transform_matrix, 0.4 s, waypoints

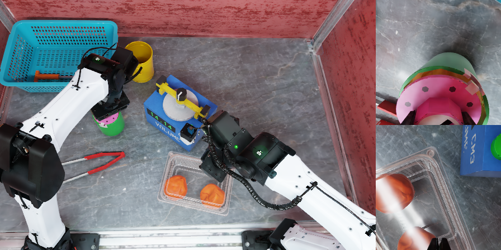R 208 -89 162, 21 31 -93, 83 -55 0, 0. L 372 197 110, 10 27 -96, 56 -81 -17, 36. Camera 13 2 851, 39 -6 -92, -2 -100 6
right matrix: 0.514 0.833 0.205 0.208 0.774 -0.554 0.306 -0.089 0.369 0.002 -0.930 0.162; gripper: 0.000
left matrix: 0.820 0.563 0.100 0.372 0.523 -0.809 0.269 0.197 0.233 -0.168 -0.958 0.110; gripper: 0.036

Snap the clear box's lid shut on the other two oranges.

left matrix: 0.815 0.571 0.095 0.374 0.543 -0.811 0.218 0.192 0.201 -0.126 -0.971 0.105; gripper: 0.031
